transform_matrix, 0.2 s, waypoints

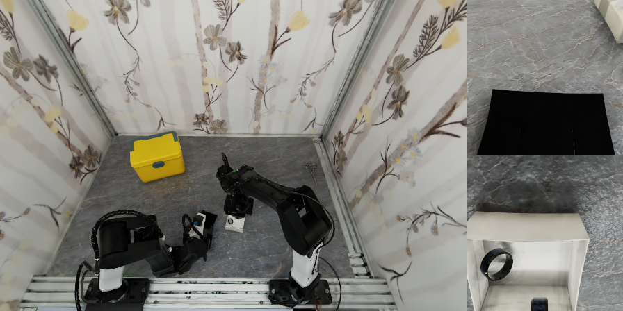R 243 -100 78, -8 0 -100, -17 -99 1, 7. L 228 36 12, 87 -27 -41, -30 -95 0, 62. Camera -119 -78 886, 64 0 -77, 1 -100 1
right matrix: 0.983 -0.165 -0.080 0.243 -0.166 -0.986 0.001 -0.100 -0.079 0.012 -0.997 0.078; gripper: 0.007
left matrix: 0.395 -0.297 0.869 0.228 -0.121 -0.955 -0.272 0.036 0.911 0.002 -0.413 0.012; gripper: 0.062

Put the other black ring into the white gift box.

right matrix: 0.983 -0.165 -0.079 0.243 -0.165 -0.986 0.007 -0.098 -0.079 0.006 -0.997 0.069; gripper: 0.004
left matrix: 0.408 -0.295 0.864 0.228 -0.131 -0.955 -0.264 0.038 0.904 -0.006 -0.428 0.010; gripper: 0.082
